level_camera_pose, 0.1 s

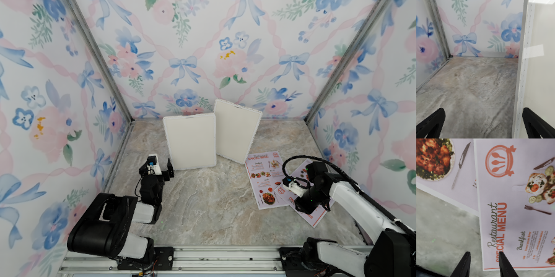R 398 746 232, -1 100 1, 79 0 61, 33. L -229 681 409, -14 15 98, 99 3 13, 92. Camera 797, 0 78 63, 100 0 0
R600687308499600501579500561033 L443670352486515598599503513092

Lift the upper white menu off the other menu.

R599686307500600499579501562032
